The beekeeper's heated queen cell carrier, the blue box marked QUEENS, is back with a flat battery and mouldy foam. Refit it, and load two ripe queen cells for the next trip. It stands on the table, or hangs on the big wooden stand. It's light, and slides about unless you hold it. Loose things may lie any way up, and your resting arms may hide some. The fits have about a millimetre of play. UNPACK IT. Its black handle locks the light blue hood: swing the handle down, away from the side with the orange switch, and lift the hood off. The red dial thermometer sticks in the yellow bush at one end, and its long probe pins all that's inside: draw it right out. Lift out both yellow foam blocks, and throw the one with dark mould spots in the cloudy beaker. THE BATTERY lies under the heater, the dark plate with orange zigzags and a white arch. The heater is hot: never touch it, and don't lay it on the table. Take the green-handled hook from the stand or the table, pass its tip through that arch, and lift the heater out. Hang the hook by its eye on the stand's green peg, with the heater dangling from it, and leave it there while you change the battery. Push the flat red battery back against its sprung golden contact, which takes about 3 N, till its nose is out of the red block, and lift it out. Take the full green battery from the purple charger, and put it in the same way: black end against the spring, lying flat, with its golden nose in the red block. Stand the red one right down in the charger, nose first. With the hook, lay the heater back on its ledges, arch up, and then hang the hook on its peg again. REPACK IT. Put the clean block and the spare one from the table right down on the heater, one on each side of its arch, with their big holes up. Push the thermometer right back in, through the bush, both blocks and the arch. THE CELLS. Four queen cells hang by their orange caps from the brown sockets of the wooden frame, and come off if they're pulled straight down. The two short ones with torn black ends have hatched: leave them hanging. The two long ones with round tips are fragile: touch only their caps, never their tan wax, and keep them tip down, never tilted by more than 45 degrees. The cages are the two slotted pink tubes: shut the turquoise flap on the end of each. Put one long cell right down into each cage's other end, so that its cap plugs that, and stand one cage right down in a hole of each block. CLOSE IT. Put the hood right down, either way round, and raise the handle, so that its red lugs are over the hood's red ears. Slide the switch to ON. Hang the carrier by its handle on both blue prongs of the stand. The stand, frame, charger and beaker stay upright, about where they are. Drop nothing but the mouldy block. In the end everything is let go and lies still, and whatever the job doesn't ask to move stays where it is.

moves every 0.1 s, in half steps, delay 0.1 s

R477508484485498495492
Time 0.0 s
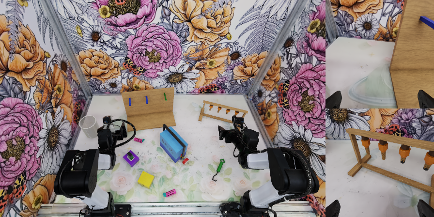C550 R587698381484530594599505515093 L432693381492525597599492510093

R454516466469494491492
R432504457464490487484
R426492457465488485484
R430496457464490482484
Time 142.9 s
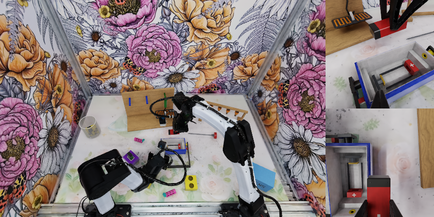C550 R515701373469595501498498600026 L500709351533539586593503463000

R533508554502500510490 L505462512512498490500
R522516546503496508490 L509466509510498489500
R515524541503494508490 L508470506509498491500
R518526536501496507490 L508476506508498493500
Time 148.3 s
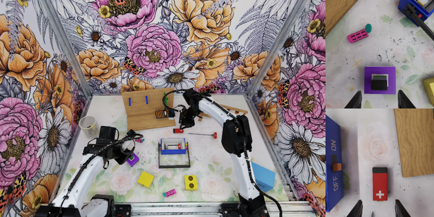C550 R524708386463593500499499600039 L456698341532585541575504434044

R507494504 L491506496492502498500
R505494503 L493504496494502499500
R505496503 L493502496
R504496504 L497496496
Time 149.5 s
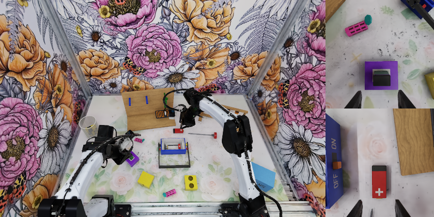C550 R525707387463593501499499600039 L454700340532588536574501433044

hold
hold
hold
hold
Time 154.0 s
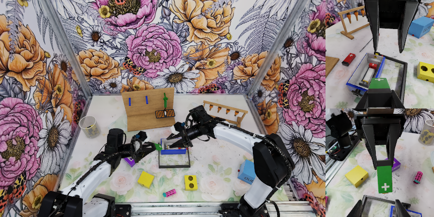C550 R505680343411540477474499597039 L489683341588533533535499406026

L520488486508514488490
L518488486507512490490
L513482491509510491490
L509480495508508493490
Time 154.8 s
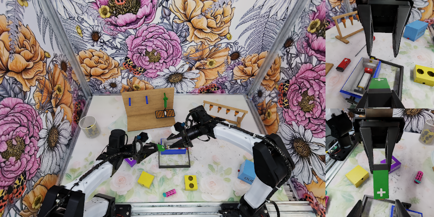C550 R505680343411540477474500597039 L491683340591529529531498405026

L504490497504504497490
L501494498
L499494502
L499496502
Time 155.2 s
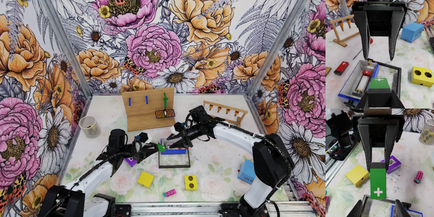C550 R505681343411540477474500597039 L492682339592527527528499404026

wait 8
R482504500
R470508498502500501500
R467510499
R468508498
R473508496
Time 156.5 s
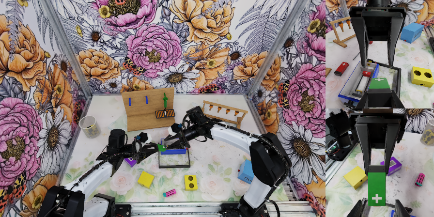C550 R501682342412540476473499596039 L492682339592527527528499404026

R476510495
R479512492
R486516493
R489520490495502497500
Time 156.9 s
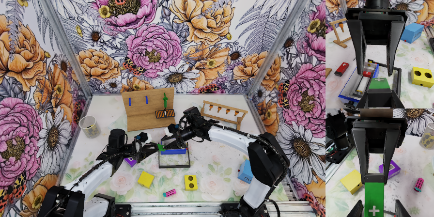C550 R498681342411540477473496596039 L492681339593527527528500404026

R490522488496500496500
R489524486496500496500
R493520488496500496500
R495516491
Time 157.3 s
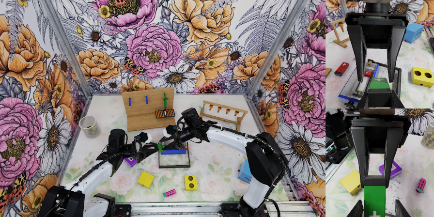C550 R496683341412540476473497596039 L492681339592527527528499404026

R499514493
R501512494
R501512494
R499512493
R499512493496500498492
R500506496498500499492
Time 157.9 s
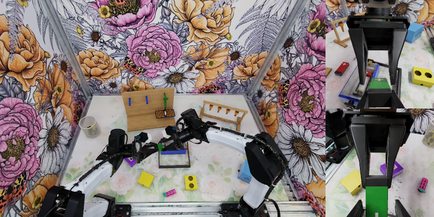C550 R496684340412541476473498596038 L492682339592527527529499404026

R500502500498500499484
R500502500500500500484
R500500500500500500484
R500500500500500500484
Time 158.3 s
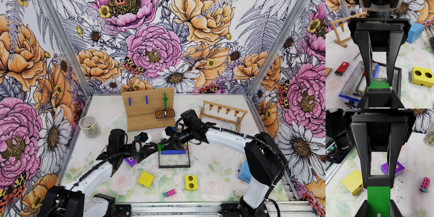C550 R496685340412541476473499596026 L492682339592527527529499404026

R500500500500500500492
R500500500500500500492
R500500500500500500492
hold
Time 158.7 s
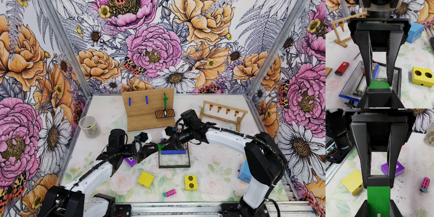C550 R496685340412541476473499596026 L492682339592527527529499404026

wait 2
L500500500500502500516
L500500500500502500516
L501500498500502500512
L502506496
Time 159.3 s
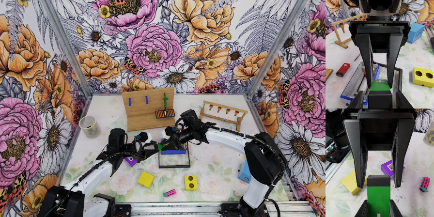C550 R496685340412541476473499596026 L492681340592527528528501404040

L500508496
L500506496
L478502491496500500500
L455500487493498501500
L441490507499482502500
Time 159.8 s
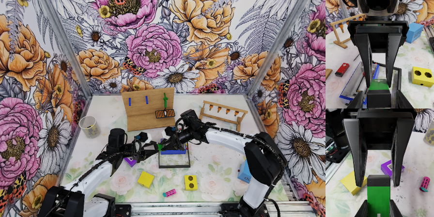C550 R496685340412541476473499596026 L491681339592527527528500404040

L443480525506468501500
R527508509497500487490 L473494531506460501500
R556516518495500473490 L497516534503452499500
R558516522496500471490 L503530530496456498500
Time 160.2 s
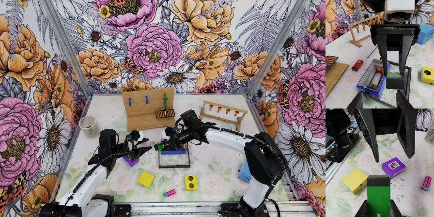C550 R497686340413543475473501596026 L484678342588526540541504409040

R564508543501504467490 L504524533497454496492
R566504548502504465490 L499510542503452495492
R567498555502504463490 L500510540504450493484
R570496561504506460490 L503514539504448493484
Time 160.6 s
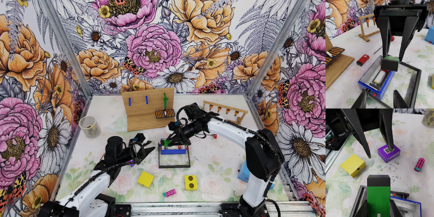C550 R505686348419555478476504597026 L487683343580527553554503416031

R573498560504508455490 L501518543502442492484
R561502543502506461490 L496514540502448492487
R559508534502506456490 L495516542503444490490
R558512531501508453490 L497518543503440490493
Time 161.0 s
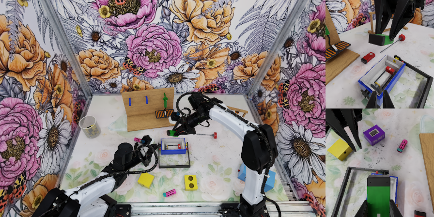C550 R513683359429568485482503598026 L491688346571528565567502426006

R553510528503508448490 L504528538500436491500
R548510524504510446490 L501532538500432491500
R544510515503510444490 L502520541503432490500
R539512506502512441490 L509508545507436486500
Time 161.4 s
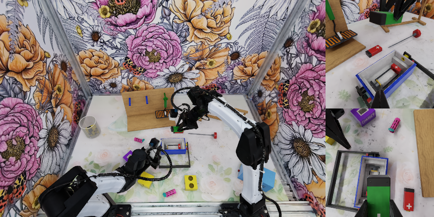C550 R518684366444582491487502599026 L497698347555534576581501441000

R525514499504514442490 L514506540511448487500
R521516495506516443490 L513522533506458492500
R512528495509518446490 L497516523505468494500
R504538496510520447490 L489498517506476492500
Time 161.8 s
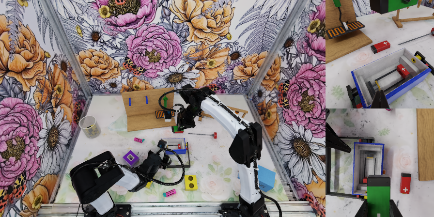C550 R518685367465594498492500600025 L502705350540536584590503456000

R499556488508518453490 L486480515508480488500
R495560484506514461490 L488480512508484488500
R497558483505510467490 L491484509506488492500
R504548488503508475490 L492488507505490494500
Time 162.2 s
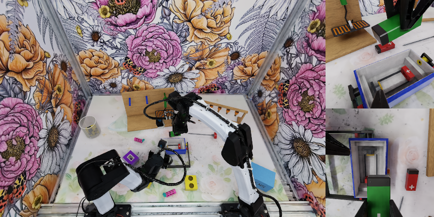C550 R515693363485599502496498600025 L501705352536534587592503461000

R508544493502506479490 L493492505503492495500
R510538494502506483490 L496496504502494496500
R512534493499504484490 L497500501
R512530490498502486490
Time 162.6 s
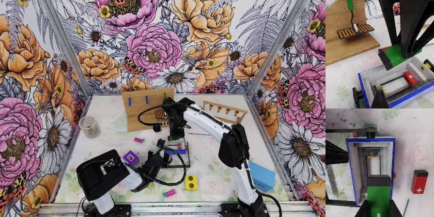C550 R514699361493600503498497600025 L501703353533531589594501465000

R509526491499500488490
R512526490499500488490
R512524490497500487490
R509522491498500490490
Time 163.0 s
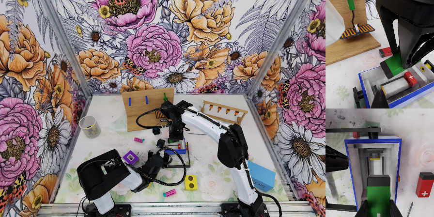C550 R514703360495600502498498600025 L500703353533531589594501465000

R510518494498500490490
R512514495498500490490
R511510496498500490490
R513508497500500491490
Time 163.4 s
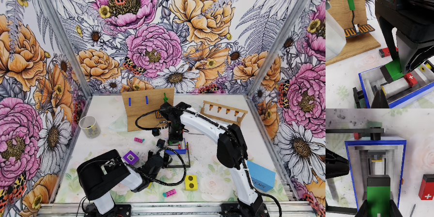C550 R513704360496600502499498600025 L500703353533531589594501465000

R513506497499500493490
R511504496499500493490
R511504496499500493490
R509504495498500495490
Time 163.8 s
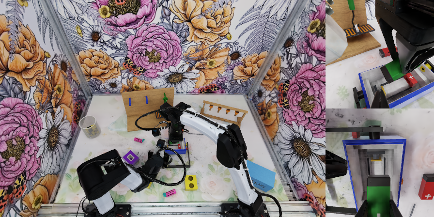C550 R514705360498600503499497600025 L500703353533531589594501465000

R507504495
R504502496
R504502497
hold
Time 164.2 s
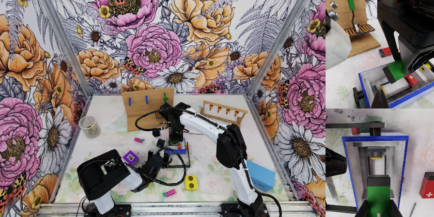C550 R515705359500600502499498600025 L500703353533531589594501465000

hold
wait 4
R497508505 L502508501499500497500
R497518510501500503490 L503514504
R497526510 L503520504
